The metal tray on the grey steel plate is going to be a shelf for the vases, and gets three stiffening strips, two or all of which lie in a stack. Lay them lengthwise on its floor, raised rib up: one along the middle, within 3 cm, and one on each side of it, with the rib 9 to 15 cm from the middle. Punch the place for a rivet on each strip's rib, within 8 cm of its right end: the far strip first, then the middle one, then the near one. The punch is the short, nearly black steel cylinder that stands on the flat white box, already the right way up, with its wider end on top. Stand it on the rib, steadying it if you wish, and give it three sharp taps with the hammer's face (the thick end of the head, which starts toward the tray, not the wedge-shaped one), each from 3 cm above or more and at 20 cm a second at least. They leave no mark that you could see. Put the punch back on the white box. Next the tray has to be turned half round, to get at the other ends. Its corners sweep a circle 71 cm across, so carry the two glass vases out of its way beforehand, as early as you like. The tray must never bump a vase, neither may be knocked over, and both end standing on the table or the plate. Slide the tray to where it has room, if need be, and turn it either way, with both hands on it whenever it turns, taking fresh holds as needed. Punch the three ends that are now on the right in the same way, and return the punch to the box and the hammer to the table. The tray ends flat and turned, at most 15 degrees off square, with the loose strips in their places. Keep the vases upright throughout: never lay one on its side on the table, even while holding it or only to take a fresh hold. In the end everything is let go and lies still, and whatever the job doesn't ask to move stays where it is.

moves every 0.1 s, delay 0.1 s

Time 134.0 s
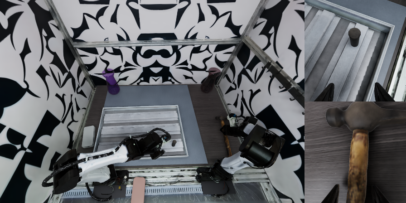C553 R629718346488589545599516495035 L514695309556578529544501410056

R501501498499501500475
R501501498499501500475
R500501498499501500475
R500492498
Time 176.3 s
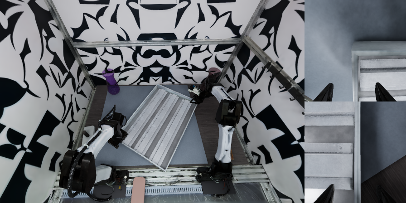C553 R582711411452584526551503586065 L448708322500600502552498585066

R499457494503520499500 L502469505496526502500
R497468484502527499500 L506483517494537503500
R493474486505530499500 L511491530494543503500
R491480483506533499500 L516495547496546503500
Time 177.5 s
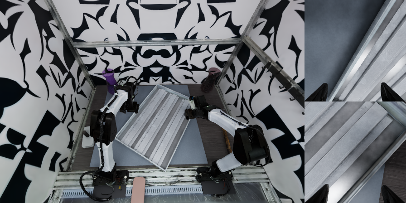C553 R567701368492588547599501515074 L462697371500600503599501489073

R500500471510554500500 L507521517497543502500
R507506481508551499500 L503530504497530502500
R512512487507548499500 L503537502498519501500
R515524497506535498500 L503537502499510501500
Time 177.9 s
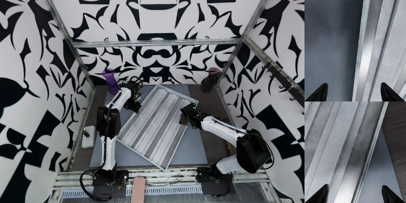C553 R562702356513586549596500473074 L464703376499600501589501454073

R512529504507523497500 L503535503499505501500
R508523509508513498500 L503524505501503500500
R504518510507507498500 L503516505
R501507512508504499500 L503511503
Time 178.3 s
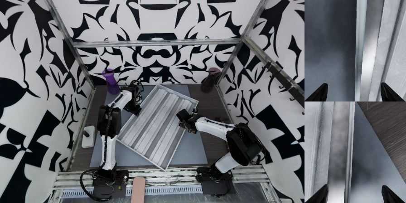C553 R566712353526587543588498452074 L464710376499600500586501449073

R500500513508503499500 L503508503
R501498511507503498500 L502508502
R501498510506502497500 L502508501
R502498509505502497500 L502508500
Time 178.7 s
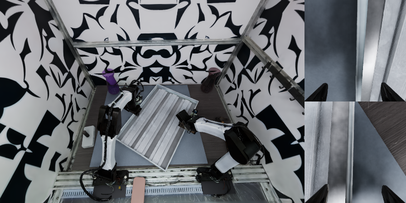C553 R565714354525586544587501450074 L464711377499600501586502449073

R502498509505501497500 L502507499
R502499507504501497500 L501505499
R501498505503501498500 L500502499
R500499503
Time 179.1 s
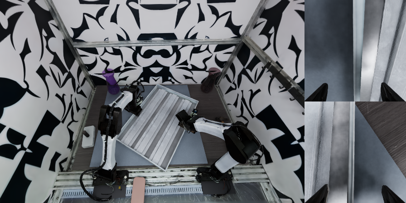C553 R566713356527584547586500449074 L465713377499600501586501448074

hold
hold
hold
hold
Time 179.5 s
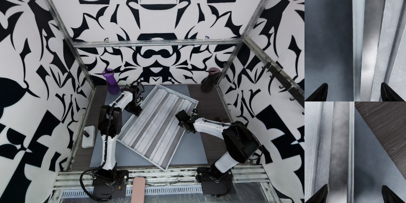C553 R566713356529583548586500449074 L465713377499600501586501448074

R499499501500500501460 L500499500500500500460
R499499501500500501460 L499499500500500500460
R499499501500500501460 L499500500500500500460
R499499501500500500465 L500500500500500500466
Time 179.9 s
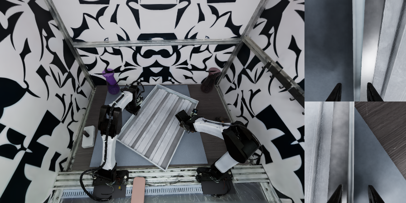C553 R566713356529583548586500449030 L465713377499600501586501448030

R499499501500500500475 L500499500500500500475
hold
hold
hold
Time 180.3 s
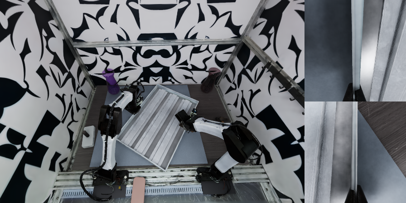C553 R565713357528583548586500449002 L465713377500600500586500448002

hold
R501488499 L499487500
R501475499 L499474500
R501476500 L499475500
R501479500 L499477500
R502483501 L500481501
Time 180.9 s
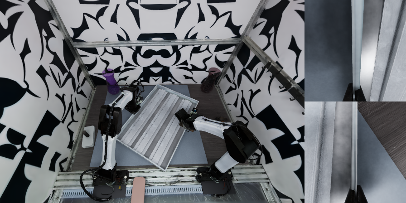C553 R565711356528584546586499449002 L465712376499600498586500448002

R502484501503499500498 L501482502
R502484502503499500498 L501482502
R502484502503499500498 L501482501
R501485503504499500498 L501484502
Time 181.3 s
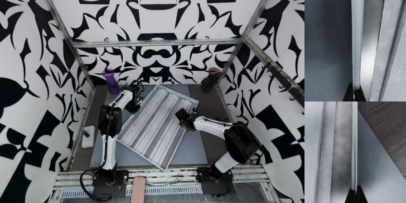C553 R565711356528585545586499449002 L465711376499600498586500448002

R501488504504499499498 L500487504503500500499
R499491506504499500498 L499489504503499500499
R499493507504499500498 L499491504503499500499
R499494507504499499498 L499493504503499500499
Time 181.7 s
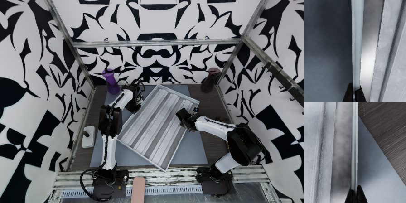C553 R566709354528585544586499448002 L466709375499600497585499448002

R499495507504499499498 L499494504503499500499
R499495507503499499498 L499494504503499500499
R499495507503499499498 L499494504
R499496506 L499495503
R500498504 L499497502
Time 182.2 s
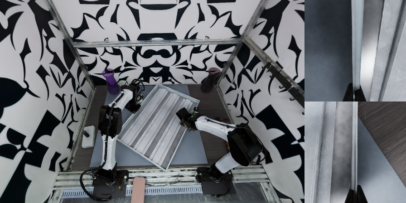C553 R566708356528584546586500449002 L465708376499600498586500448002

hold
hold
hold
hold
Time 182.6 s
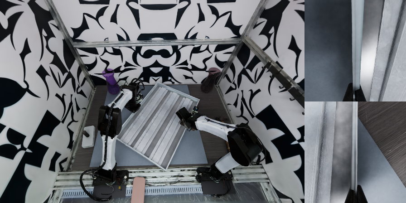C553 R565707357528584547586500449002 L465707377499600500586501448002

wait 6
R501501501500499500498 L500501496500499500499
R502501504500497500498 L499501492500497500499
R503501511500493500498 L499502484500493500499
R504501515500489500498 L498502478499489500499
R503502521499484501498 L500502470499485500499
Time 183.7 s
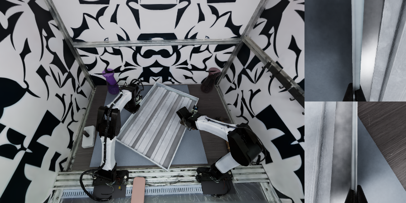C553 R566707359526583550588500453002 L465707374500600501588500453002

R503503524499482501498 L501502464499483501499
R501504526499480501498 L502503461498481501499
R498505528499480501498 L503503461498481501499
R495506530499479502498 L504503463499480501499
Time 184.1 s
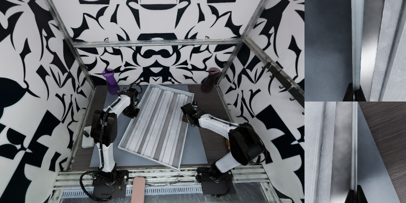C553 R567706366518583553595499469002 L465707363500600501595500469002

R491507533499478502498 L504504463499480501499
R488507536499478502498 L505504464499479501499
R486507537499478502498 L507504467499479501499
R485506538500478502498 L510503470499479501499
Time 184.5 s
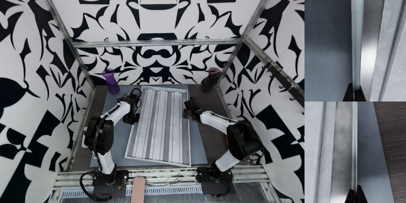C553 R566706375507583555599499490002 L466707351501600500599499489002

R484506538500478502498 L512503471499479501499
R482506538500478502498 L514504473499479501499
R479505539501478502498 L515504473499479501499
R477505538501477503498 L517504475499479501499
